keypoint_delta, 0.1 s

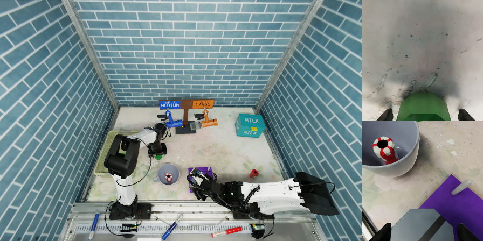R 83 801 249, -52 69 50, 69 -1 72, 72. L -136 867 438, 1 100 1, 98 -1 21, 68. Camera 883, 1 77 64, 100 -1 0

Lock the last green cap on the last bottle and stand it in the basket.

R500502501502500497493504493 L500503497502501501493499500
